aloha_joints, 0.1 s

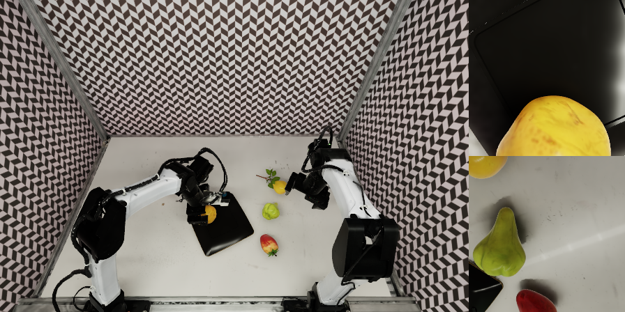R joints -2 94 81 -73 -10 26, 311 -280 143, 7 16 -98, -46 -87 -18, 91. L joints -35 111 85 -54 10 52, 308 52 65, 0 -24 -97, -100 -3 1, 92. Camera -112 -58 886, 64 0 -77, 0 -100 0
[-0.609, 1.938, 1.476, -0.951, 0.177, 0.910, 1.00, -0.027, 1.633, 1.420, -1.269, -0.182, 0.458, 0.99]

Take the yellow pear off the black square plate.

[-0.622, 1.972, 1.425, -0.873, 0.182, 0.913, 1.00, -0.027, 1.633, 1.420, -1.269, -0.182, 0.458, 1.00]
